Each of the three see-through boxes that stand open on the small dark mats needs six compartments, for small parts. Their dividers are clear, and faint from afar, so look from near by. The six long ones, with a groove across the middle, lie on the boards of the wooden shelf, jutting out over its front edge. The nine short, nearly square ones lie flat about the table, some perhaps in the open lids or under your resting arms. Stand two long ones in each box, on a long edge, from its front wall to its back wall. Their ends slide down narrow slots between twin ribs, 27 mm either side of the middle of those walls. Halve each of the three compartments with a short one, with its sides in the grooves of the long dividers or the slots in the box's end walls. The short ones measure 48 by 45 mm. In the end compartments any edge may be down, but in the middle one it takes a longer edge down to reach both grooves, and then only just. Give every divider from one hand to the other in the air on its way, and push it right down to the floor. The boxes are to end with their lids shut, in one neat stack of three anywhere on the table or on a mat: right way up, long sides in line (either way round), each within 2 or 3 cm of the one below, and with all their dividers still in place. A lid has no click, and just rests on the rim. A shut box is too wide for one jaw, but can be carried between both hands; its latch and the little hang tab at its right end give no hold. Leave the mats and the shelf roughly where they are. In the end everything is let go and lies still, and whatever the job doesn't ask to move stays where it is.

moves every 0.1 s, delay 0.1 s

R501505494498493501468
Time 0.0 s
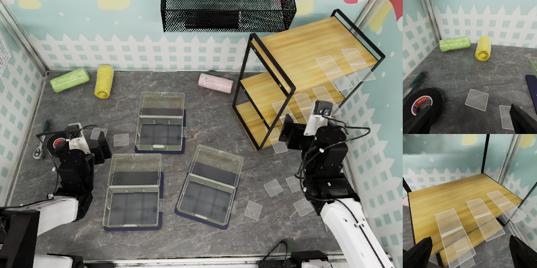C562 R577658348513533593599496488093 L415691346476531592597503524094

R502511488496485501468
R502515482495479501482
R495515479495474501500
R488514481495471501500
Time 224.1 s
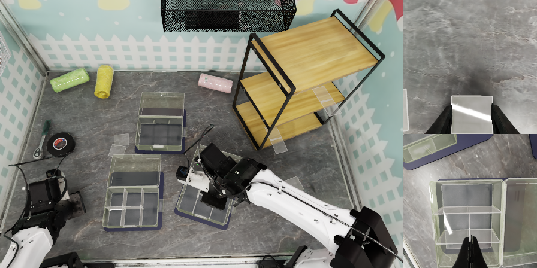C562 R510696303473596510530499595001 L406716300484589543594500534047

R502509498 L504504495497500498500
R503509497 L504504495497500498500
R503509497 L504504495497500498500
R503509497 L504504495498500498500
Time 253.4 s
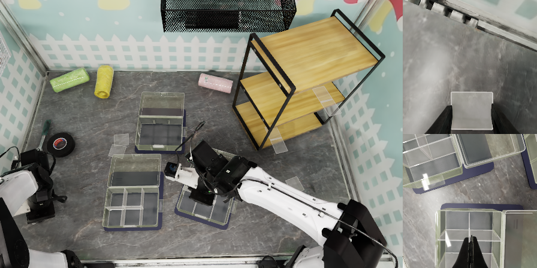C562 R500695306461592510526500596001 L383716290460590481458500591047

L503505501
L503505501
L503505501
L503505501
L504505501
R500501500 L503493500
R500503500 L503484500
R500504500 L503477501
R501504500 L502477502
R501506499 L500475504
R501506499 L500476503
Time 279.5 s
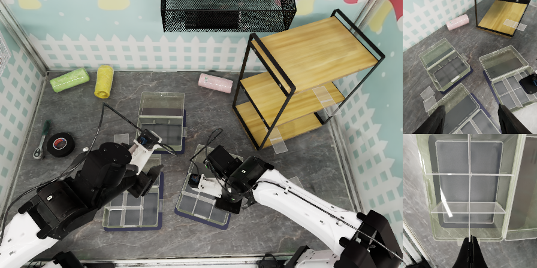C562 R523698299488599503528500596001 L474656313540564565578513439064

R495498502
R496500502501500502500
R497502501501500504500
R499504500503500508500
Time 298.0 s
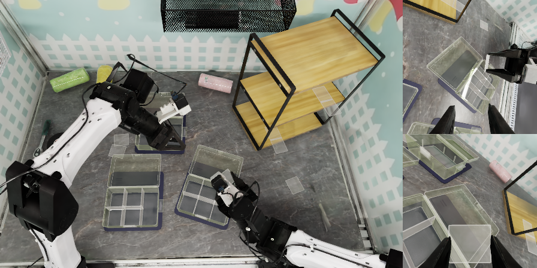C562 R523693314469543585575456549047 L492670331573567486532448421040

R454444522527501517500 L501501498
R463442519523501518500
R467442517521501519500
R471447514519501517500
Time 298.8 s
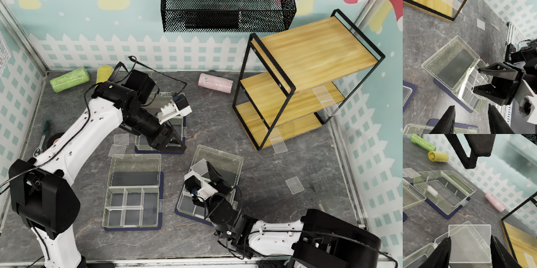C562 R506687320465518592576448539047 L492670330573566483531445422040

R483463507511500513500
R484467506510500512500
R484468506509500511500
R484468505509500511500
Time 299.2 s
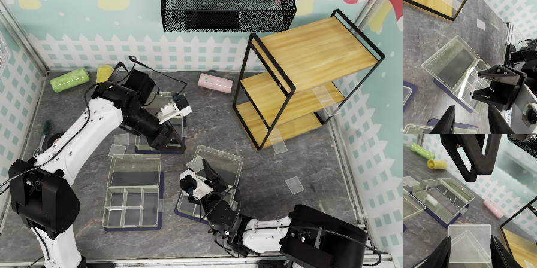C562 R503685321464512592577447537047 L492670330573566483531445422040

R486469505508500511500
R490472504506501511500
R492473503505501511500
R492473503505501511500
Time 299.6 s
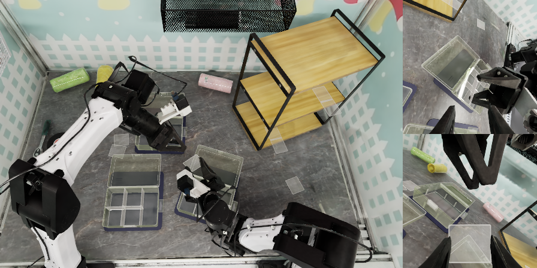C562 R501683322463509593577447536047 L492670330573566483531445422040

R492474503505500511500
R492474503505500511500
R494478502504500509500
R497486501503500506500
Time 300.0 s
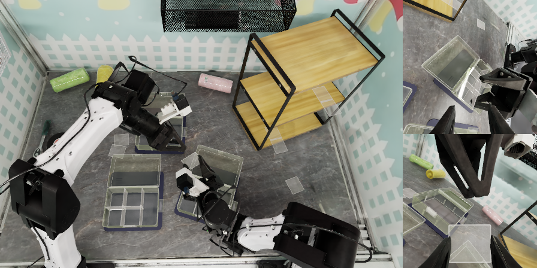C562 R499679322463504593580451534047 L492670330573566483531445422040

R499493500501500503500
R500496500
hold
hold
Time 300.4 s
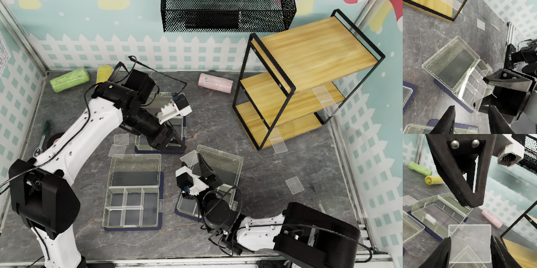C562 R499677322463502593581452533047 L492670330573566483531446422040

hold
L502502495505505498500
L504503491510511495500
L506504486515516493500
L507501484518518491500
L506494488515514491500
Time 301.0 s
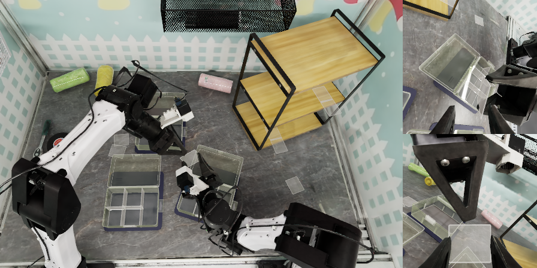C562 R499676322463502593582453533047 L493674328573566481524450417040

L507493491511509492500
L507495494507506493500
L507498493504504495500
L507499493503503495500
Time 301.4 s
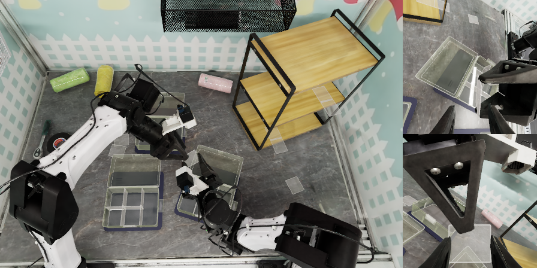C562 R499677322463502593581452533047 L495675326573565481514458411040

L507499493503502496500
L506499493502502496500
L506496495502501496500
L504493496501501496500
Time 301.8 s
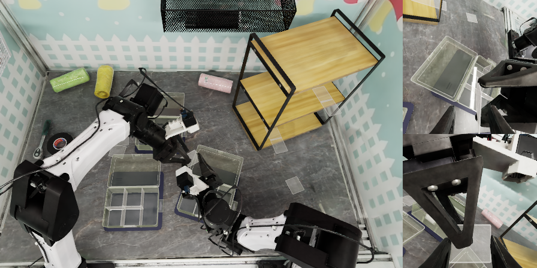C562 R499677322463502593581453533047 L497678325574565481512459410040

L502492496501500497500
L501491496501500497500
L501492496500501497500
L500492495500501497500
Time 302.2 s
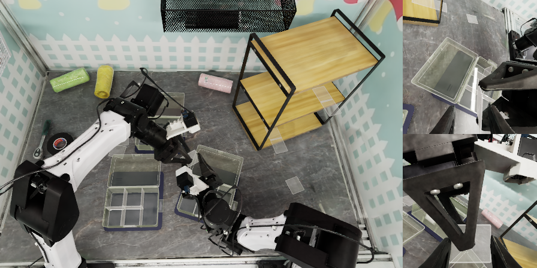C562 R499677322463502593581453533047 L497678325574565481512460409040

L500493496
L500495496
L500497498
hold
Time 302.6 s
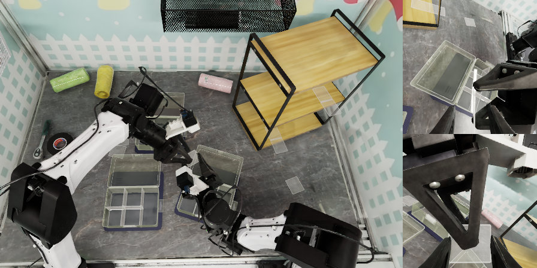C562 R499677322463502593581453533047 L498675324576563481511460409040

hold
L499502499
L499502499
L500502499
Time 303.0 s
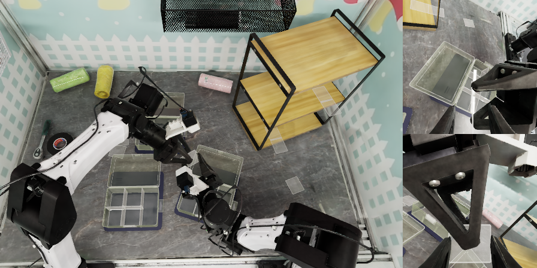C562 R499677322463502593581453533047 L498675324576562481511460409040

hold
hold
L500501500500500500460
L500501501500500500460
L500501500500500500482
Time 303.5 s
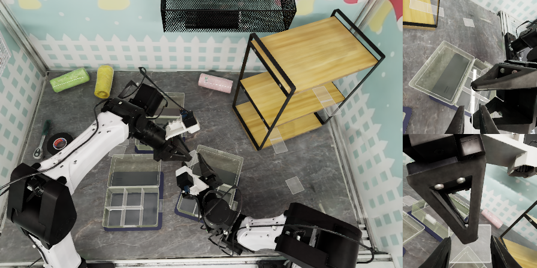C562 R499677322463502593581453533047 L498676324576563481511459409001

L500501500
hold
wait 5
R500500500500500500518
R500500500500500500518
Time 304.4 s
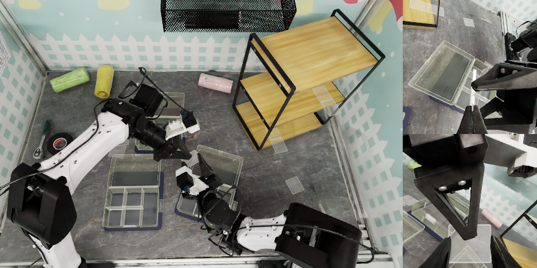C562 R499677322463502593581452533050 L498676324576562481510459409001

R500500500500500500511
hold
R503500492
R506500485
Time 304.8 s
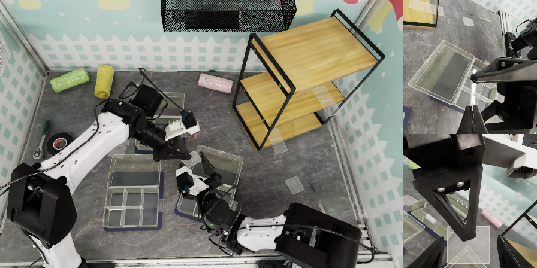C562 R499677322463502593581452533064 L498676323576563480510460409001

R512499476496499500500
R519501472490499499500
R520503483485499498500 L487501493503500503500
R516510494481499495500 L475504485506501507500
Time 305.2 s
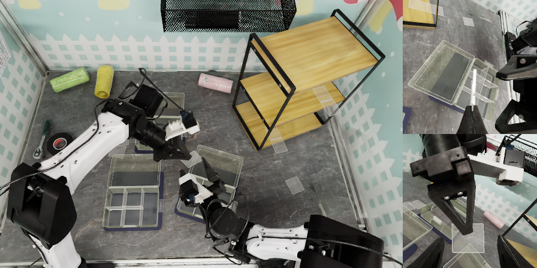C562 R500670315459501591583458538064 L497676323576563480510460409001

R512523502479498491500 L467505480509503509500
R507527504478497489500 L462508479512503511500
R506524504478496490500 L461513479514504512500
R505520502478495491500 L460520476513504514500
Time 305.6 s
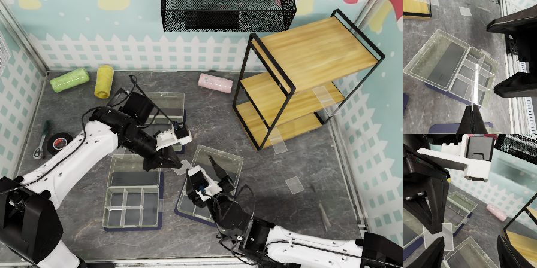C562 R504668315458515590582465544064 L490677316571568482509466407001

R504519500483496492500 L470516484511503511500
R505519499482495493500 L469516486512503512500
R506519499481495493500 L467517485513503512500
R507513501481495495500 L463519480514504514500
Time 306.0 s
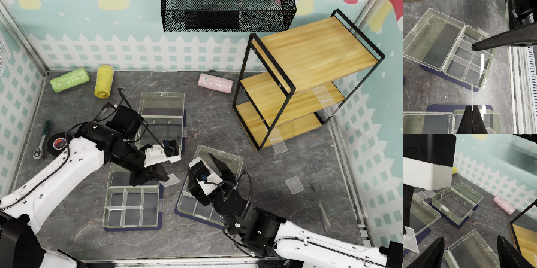C562 R505669317455529584579470553064 L481681308564575486508475404001

R504509499485496496500 L470514487512503511500
R504510498482495496500 L475514491513504513500
R506511498480494496500 L477516492512504516500
R507509500481495496500 L479517490511504516500
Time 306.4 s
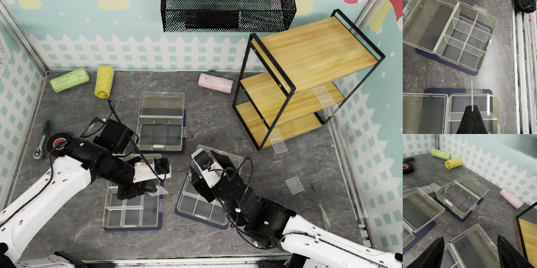C562 R506667318453541578577477559064 L474684301556582492507486401001

R505509497483495496500 L482516493510504514500
R504512494484495496500 L485516496508502511500
R504513495486496496500 L487517499506501510500
R504513497488497496500 L490515500505501508500
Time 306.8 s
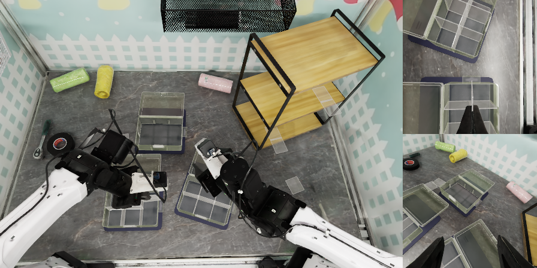C562 R508665319450551570575486564064 L469689297546589496504493400001

R503512497489497496500 L492512501505501507500
R502512498490497496500 L492511501506501506500
R503511499490498496500 L492510501506501506500
R503511499490498497500 L492510501505501506500
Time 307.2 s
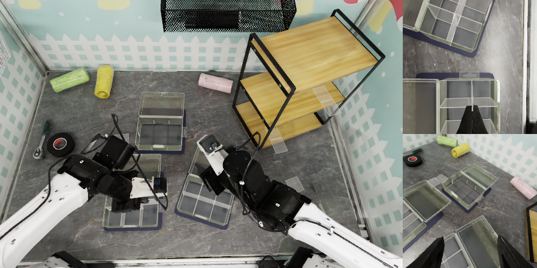C562 R509665319449556565574490567064 L468691295543590497503495400001

R502511499492499497500 L494508503504501505500
R501512498494499497500 L495506503504501504500
R501512498495499497500 L495504503503500503500
R501511499496499497500 L496504503503500503500
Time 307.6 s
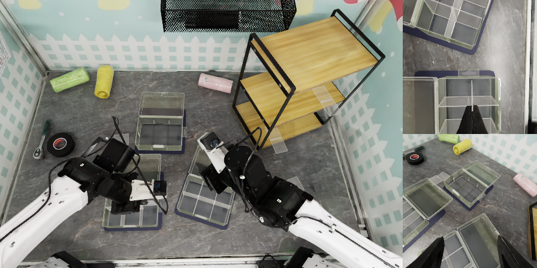C562 R509665319449558563573492567064 L467692295541591498503496400001

R501511500496500497500 L496503503503500503500
R501508500497500497500 L496503503503500503500
R501505500 L496503503502500503500
L498502502
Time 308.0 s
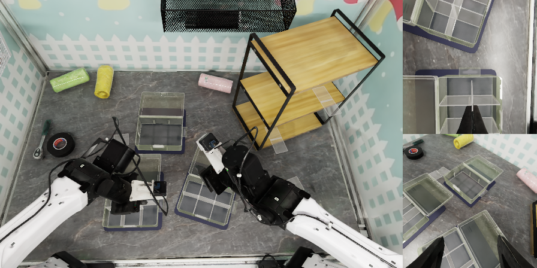C562 R509668319450562561573492568064 L467693295540592499503498400001

hold
hold
hold
hold
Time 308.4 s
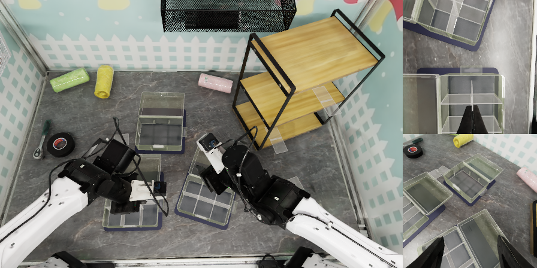C562 R509668319450562560573492568064 L466693296538592500503499400001

L502501499500500499500
L505502499501500499500
L505502499
L503501500
L501499502
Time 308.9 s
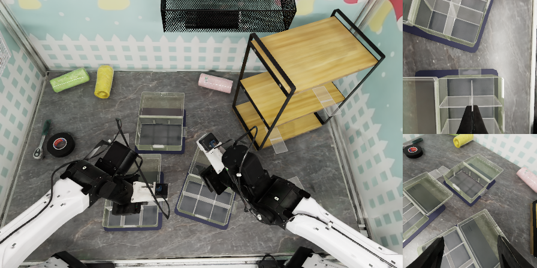C562 R509668319450562560573492568064 L467694295539592501501500400001

hold
hold
hold
L500502500
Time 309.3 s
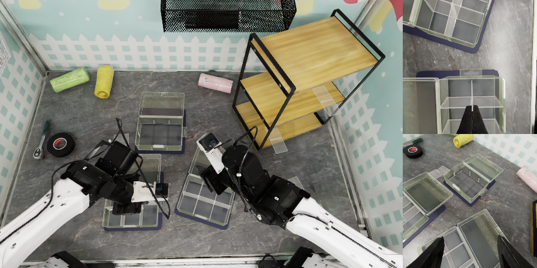C562 R509668319450562560573492568064 L468694296539592501501501400001

L500505500
L500508500
L500508501
L501508502
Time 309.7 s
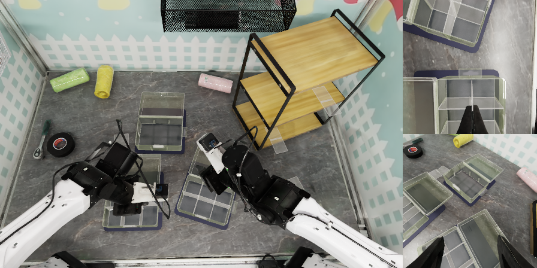C562 R509668319450562560573492568064 L467696295539592501502500400001

L501505502
L501504501
L500503501
L500503501
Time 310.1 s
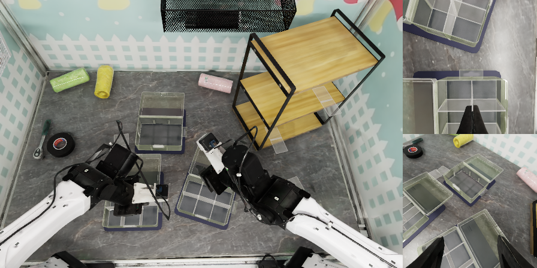C562 R509668319450562560573492568064 L468697296539592502502501400001

L500503500
L500503499
L500503499
L500502499
hold
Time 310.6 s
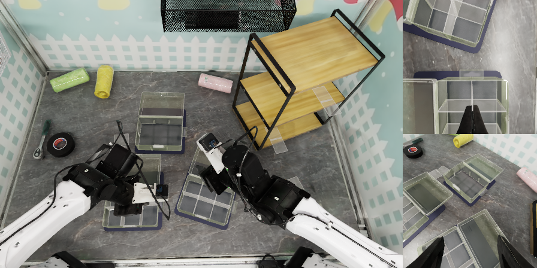C562 R509668319450562560573492568064 L468697296539592502502501400001

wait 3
L497500500
L495500500
L495500500
L496500500
